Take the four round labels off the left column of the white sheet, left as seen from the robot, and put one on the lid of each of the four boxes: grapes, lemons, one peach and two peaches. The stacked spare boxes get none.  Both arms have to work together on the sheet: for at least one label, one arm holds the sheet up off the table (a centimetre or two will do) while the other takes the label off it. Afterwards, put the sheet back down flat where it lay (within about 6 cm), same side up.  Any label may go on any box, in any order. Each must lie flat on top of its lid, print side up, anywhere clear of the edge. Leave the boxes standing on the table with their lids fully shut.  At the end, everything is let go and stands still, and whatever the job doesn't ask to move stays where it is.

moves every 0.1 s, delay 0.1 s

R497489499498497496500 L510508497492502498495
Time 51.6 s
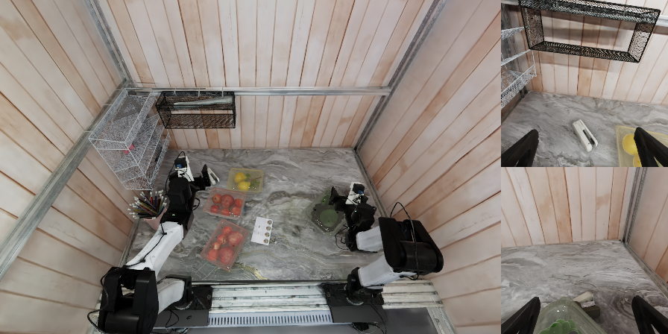C550 R600691377509513599599505490093 L443660383497513599599488504094

R493478498496494492500 L520516494485505496495
R474472493492487484489 L531523491474508493489
R455475490488482478489 L535522489468509491492
R435501484481474470484 L535524487463508490488
R424524479476470463489 L535535484458508490492
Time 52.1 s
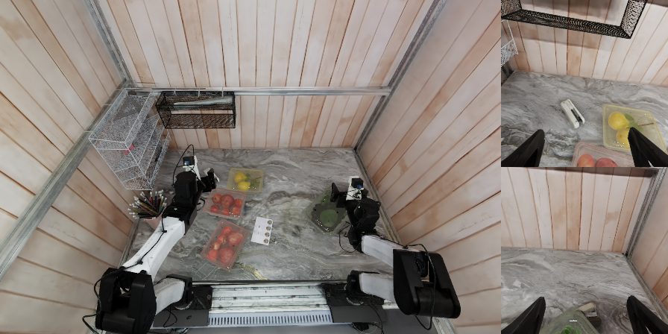C550 R589677375496513599599487506078 L454664382508537592598483498078

R427537477476468458484 L534546481453506491488
R430535475480465455489 L533548477450505492492
R436527476486464456485 L533543474450503493487
R439521477490461457490 L532538472451501494491
R440521478493459458485 L531537470451499496488
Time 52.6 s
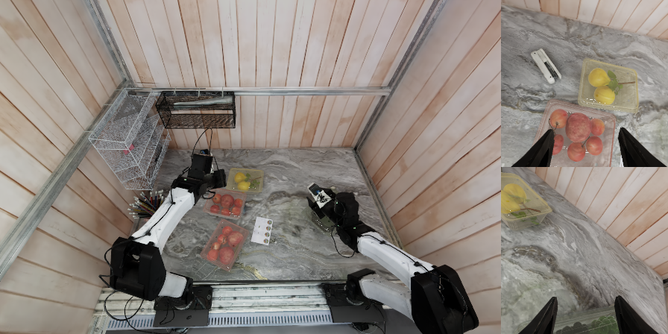C550 R559686367466544583568450554054 L468676380519578559597474503059

R440522477495457459490 L530536468451498497492
R439521475497454462485 L530536466450496500488
R438519474499452464490 L531534464450495502492
R438517474500450467485 L528530463454494504490
R436517472501449469489 L524526462458494505494
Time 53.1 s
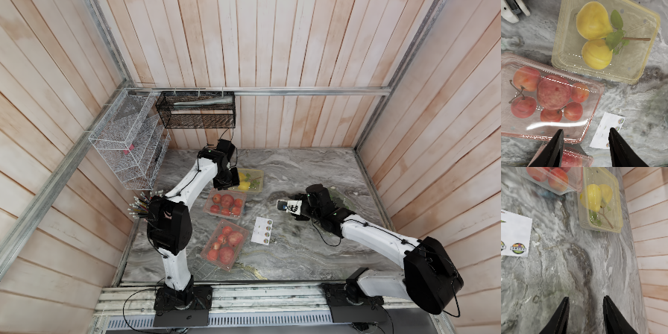C550 R536692362453565560509436576033 L482688377520596517596477515043

R435520471501447471485 L516519464466494506494
R434523469502446473490 L511513468472494505500
R441532470502447476488 L504506473480495504500
R448540470501449479493 L499502479486496503500
R466542474500458483495 L496500483490498503500
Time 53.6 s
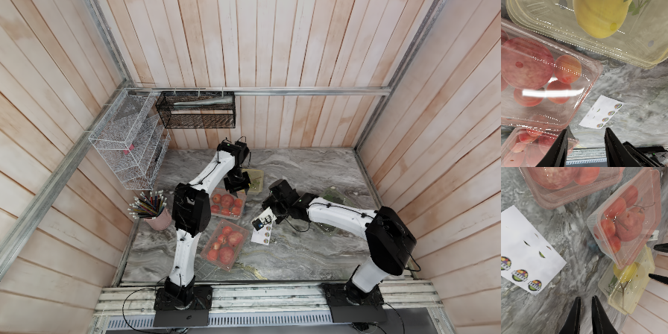C550 R509700355449580531443442558010 L490695371517598488596486525036

R479541479500465487500 L496500487492498503500
R491531483499476492500 L497500489493499502500
R495523488499484496500 L498501490494499502500
R495512490499490499500 L498501491494499502500
R495506492499493500500 L498502493496499502500
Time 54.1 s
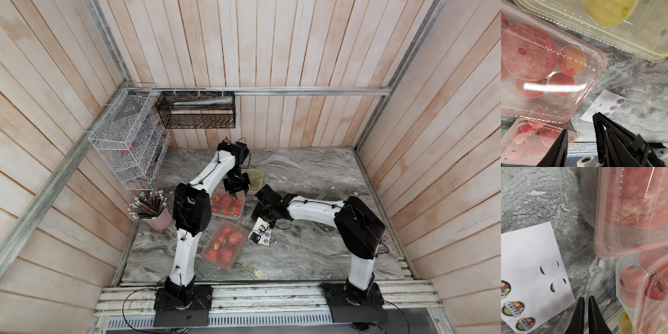C550 R502714351454587515420451536006 L489694369516597484596489526036

R496504492498495500500 L499501496
R498505491497495500500 L500500498
R498506490497496500500
R498506490496496500500
R499506491497497499500
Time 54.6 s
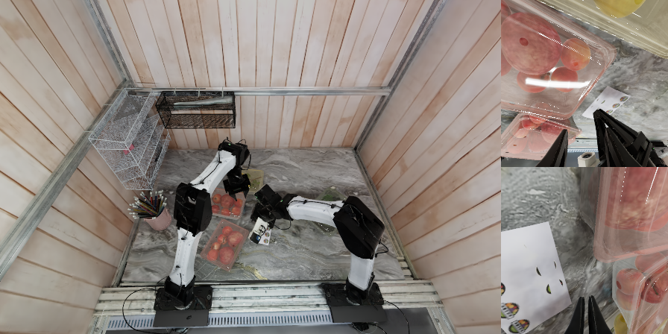C550 R501714351452587515420450532006 L489695368515597481596491528036

R500505493497498499500
R501503495
R502502497
R502501498
R502501499
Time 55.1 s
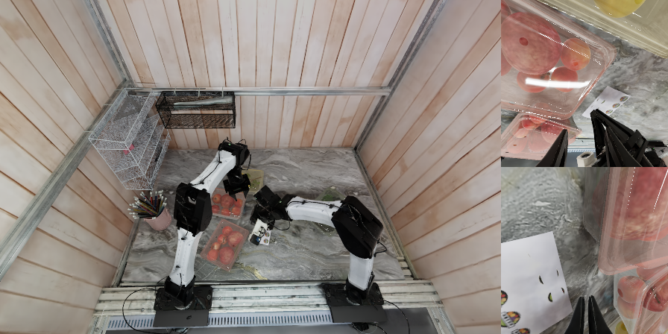C550 R501715349452587512419451532006 L489695368515597481596491528036

hold
hold
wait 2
R498508500
R496515500
R495520500
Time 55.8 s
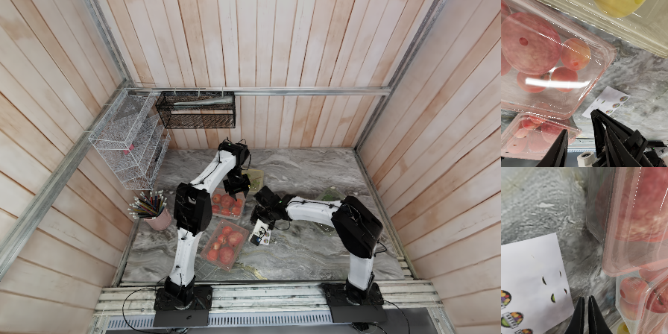C550 R501717349453588511418452532006 L489695368515597481596491528036

R495521501
R496515503
R495509505502501502500
R496504505503501502500
R498503503
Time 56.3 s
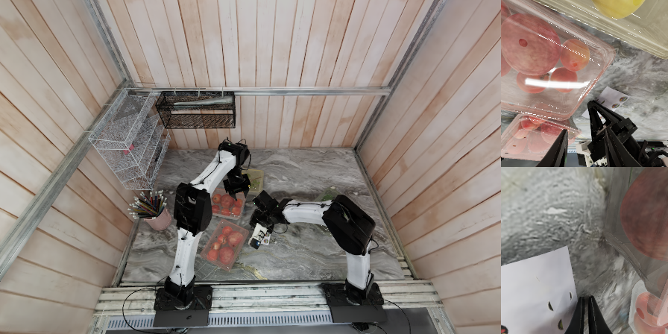C550 R500723348453588510418453532006 L489695368515597481596491528036

R502503501
R506503500
R511503499
R516503497
R520503497
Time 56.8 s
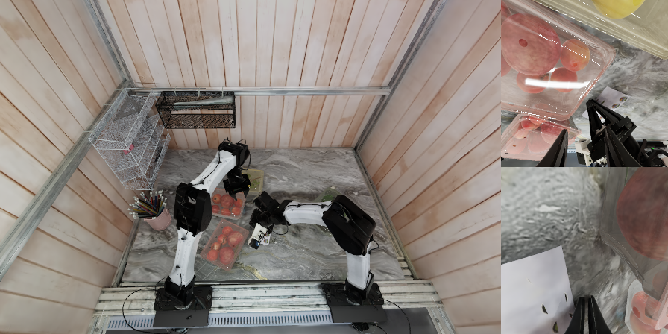C550 R500723349451586512419449530005 L489695368515597481596491528036

R523503495499501497500
R525503495498501497500
R527503495498501497500
R527503495498501497500
R528503495499502496500
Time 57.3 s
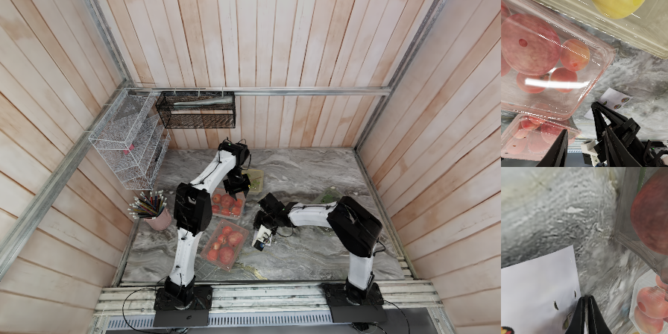C550 R504723347449585512420448529005 L489695368515597481596491528036

R522503497499502496500
R517503498499502496500
R513494500499502496500
R511485500499502496500
R513480496498501492512
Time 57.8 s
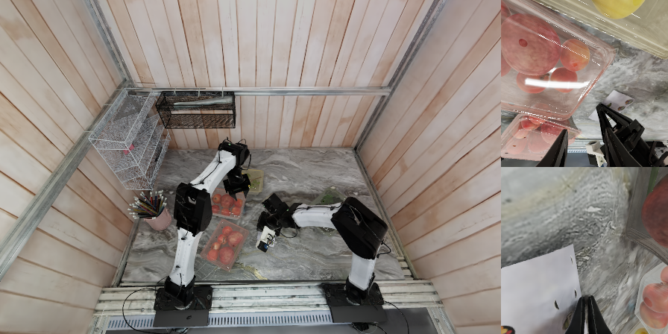C550 R507723345450586511419449530005 L489695368515597481596491528036

R511474495499500489512
R510475494500499486524
R511478490501498483518
R512483486500497481527
R515487485500497480518
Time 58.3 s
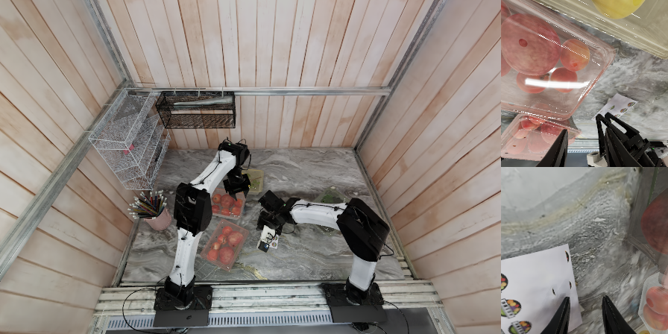C550 R510718341464593505411464530041 L489695368515597481596491528036

R516491486500498480527
R518496485499498479518
R518501484498498477526
R519504483498498477517
R518508486499499480516
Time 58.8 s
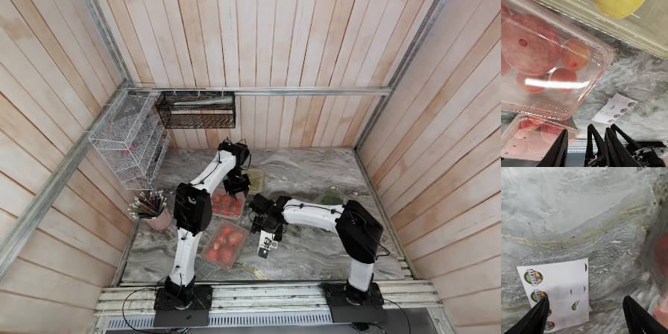C550 R512716334485599501404485524084 L489695368515597481596491528036

R517511489500500484508
R514508496501502489500
R510503501501502493500
R507499503502502496500
R505498503502502497500
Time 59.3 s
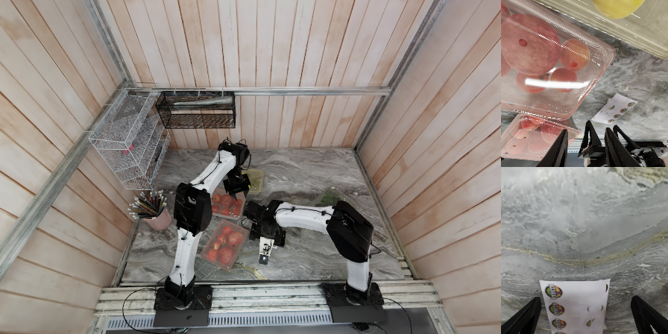C550 R515720331496600499403497522091 L489695368515597481596491528036

R505498503502502497500
R505498503502502497500
R504498503501502497500
R502498502
R500498502
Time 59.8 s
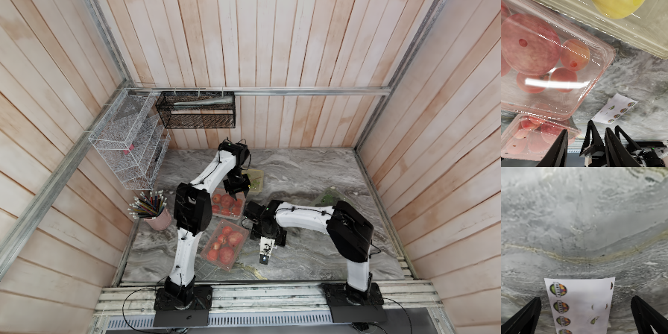C550 R516719331499600500403499524091 L489695368515597481596491528036

hold
hold
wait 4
R502503499
R505506498500499501500
R506509497500498501500
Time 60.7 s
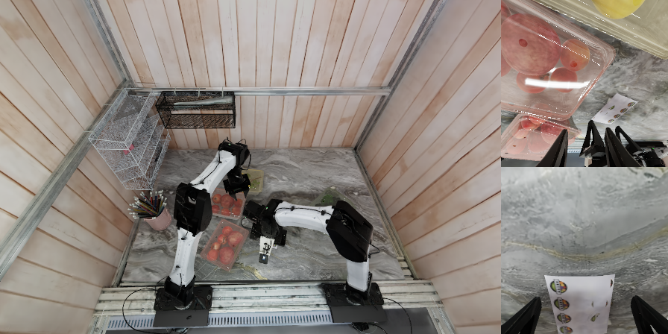C550 R516719331500600500403500524091 L489695368515597481596491528036

R506511497
R502510500
R499509501501498502500
R499512501
R501515501
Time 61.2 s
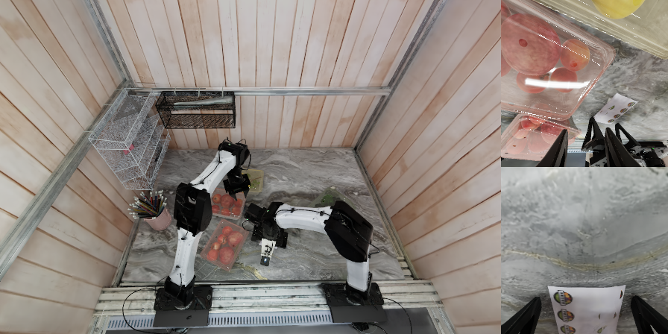C550 R517722331500600500403500524091 L489695368515597481596491528036

R502517500
R502517500
R501515500500498501487
R502515500500498501487
R502515500500498500485 L508502496499499500500
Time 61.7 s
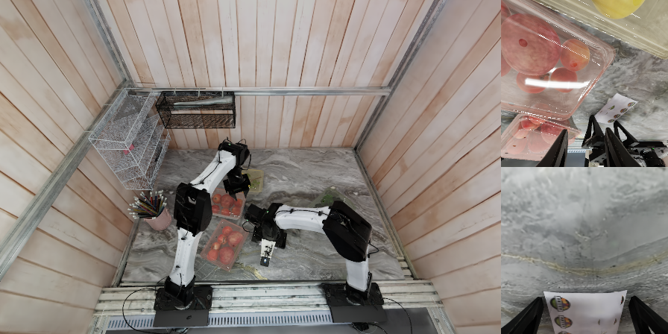C550 R517724331500600500403500524083 L489695368515597481596491528036

R503515499500498500492 L516504493
R503515499500499500495 L524507489498497500500
R503515499 L528508488498496500500
R503506499 L530509488497494500500
R503497499499498500506 L531510489497493500500
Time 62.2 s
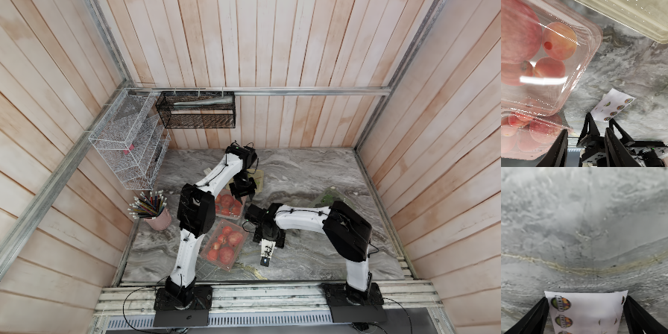C550 R517724331500600501403500524075 L496696364514597480596492527036

R501486500 L532513489496492500500
R501476501 L533515489496492500500
R498467503 L532517489496492500500
R497462505 L532516490496492500500
R496464505500499501500 L525516493497493500500
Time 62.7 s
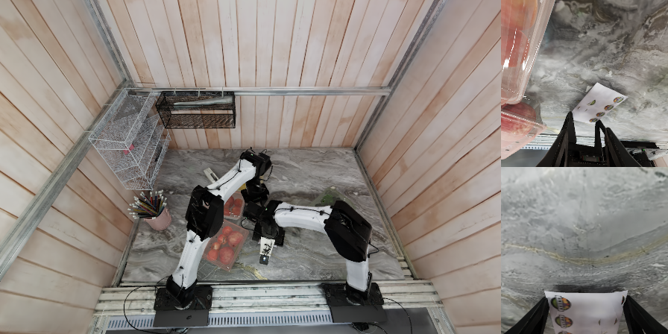C550 R516719331501600500403501524075 L508700358514596478594494532036

R497468505 L519517496498495500500
R501478502 L512512500499496499500
R504487500 L506508501499497499500
R505493498 L503507502499497500500
R503493499 L502506501
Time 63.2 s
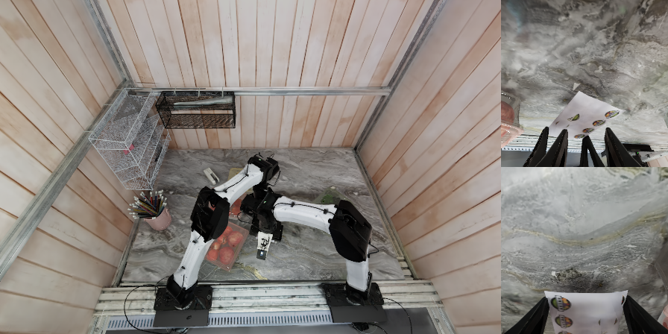C550 R514712333501600500403501524075 L514703356515596478593494535036

R502493500 L501506501
R502493501 L501506501
R501493501 L501506500
R500494501 L501504500
R500494501
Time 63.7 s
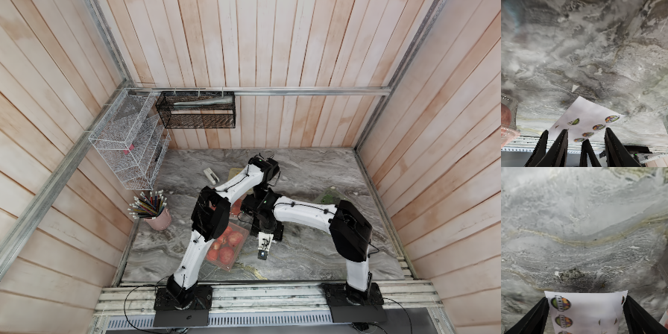C550 R515711333501600500403501522075 L514704356515596477593495537036

R500496500
hold
hold
hold
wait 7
L500503498
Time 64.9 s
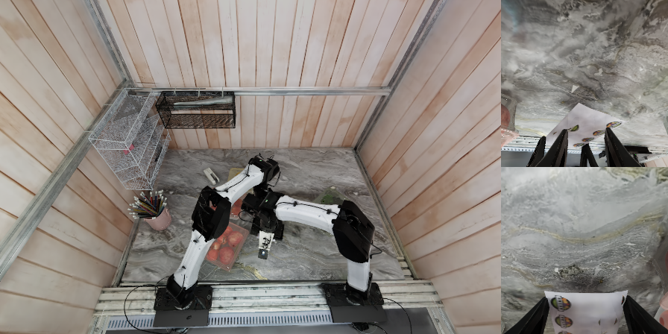C550 R515710333500600500402500522075 L514704356515596477593495537036

L500506496
L500509495499500500500
L500510496
L501509498
L501510499
L500511499
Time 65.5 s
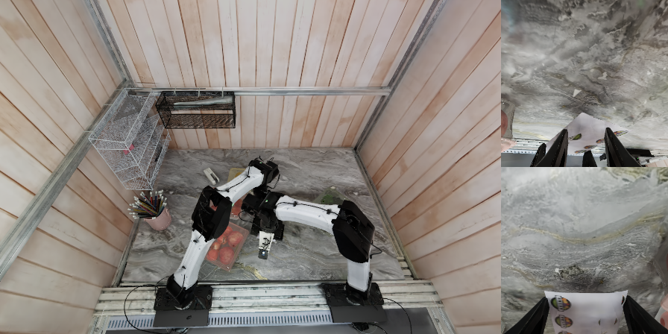C550 R515710333500600500402500522075 L514708355514596475593496537036

L501510500
L501508499
L501506499
L500504499500500499477
L500503499500500499477
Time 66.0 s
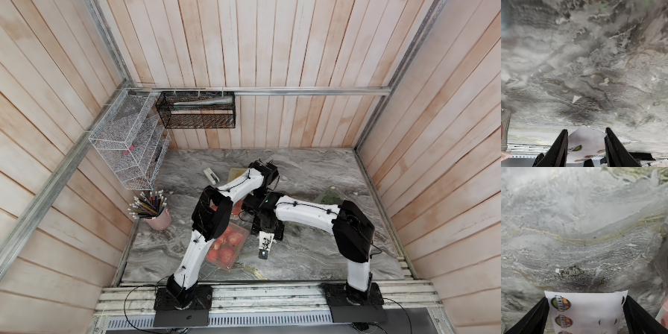C550 R515710333500600500402500522075 L514711355515596476593495537030

L500503498500500500488
L500502498500501500495
L499496498500500500495
L499489499500500500495
L500480501500500500505
